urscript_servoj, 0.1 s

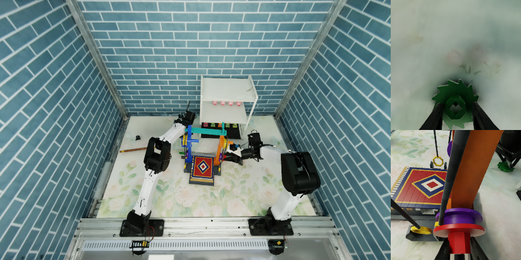R joints 6 103 56 -19 -60 -69, 337 -123 83, 11 88 -46, 99 -8 9, 24. L joints -23 142 121 -44 -18 -34, 551 129 30, 48 13 -86, 27 -96 0, 37. Camera -122 58 892, 63 -1 -78, -1 -100 0
servoj([0.1044, 1.8049, 0.9714, -0.3239, -1.0409, -1.2072]) # right
rq_move(190) # right
servoj([-0.3967, 2.4821, 2.1108, -0.7719, -0.3161, -0.6011]) # left
rq_move(153) # left

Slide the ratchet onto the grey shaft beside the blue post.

rq_move(255) # right
servoj([-0.3980, 2.4854, 2.1134, -0.7773, -0.3114, -0.6089]) # left
rq_move(152) # left
